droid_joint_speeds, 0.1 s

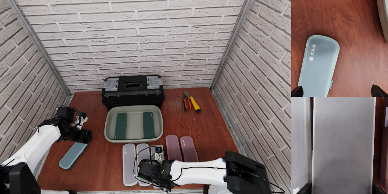R joints 71 83 39 -38 22 68, 139 -95 33, 39 1 -92, 3 -100 0, 70. L joints 5 82 59 -50 4 16, 302 314 113, 29 -5 -96, -21 -98 -1, 86. Camera -75 -41 822, 68 0 -73, -3 -100 -3

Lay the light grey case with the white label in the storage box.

[0.01, -0.25, 0.28, -0.54, 0.01, 0.01, 0.45, 0.85, -0.02, -0.03, -0.21, 0.34, 1.14, 0.00]
